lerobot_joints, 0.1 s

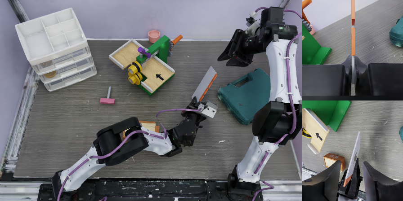R joints -8 109 117 -71 -29 15, 419 -273 261, 46 43 -78, -13 -83 -54, 36. L joints -69 137 78 65 -48 25, 333 -180 122, 93 -36 7, -32 -89 -33, 3. Camera -153 4 980, 49 -1 -87, -1 -100 0
{"right_j1.pos": -8.2, "right_j2.pos": 109.0, "right_j3.pos": 117.0, "right_j4.pos": -71.0, "right_j5.pos": -29.1, "right_j6.pos": 14.9, "right_grip.pos": 41, "left_j1.pos": -68.8, "left_j2.pos": 136.7, "left_j3.pos": 78.3, "left_j4.pos": 64.7, "left_j5.pos": -47.6, "left_j6.pos": 24.7, "left_grip.pos": 3}

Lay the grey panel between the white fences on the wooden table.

{"right_j1.pos": -7.6, "right_j2.pos": 107.5, "right_j3.pos": 117.1, "right_j4.pos": -68.2, "right_j5.pos": -27.8, "right_j6.pos": 14.0, "right_grip.pos": 41, "left_j1.pos": -70.0, "left_j2.pos": 140.0, "left_j3.pos": 78.2, "left_j4.pos": 72.0, "left_j5.pos": -50.2, "left_j6.pos": 14.4, "left_grip.pos": 0}
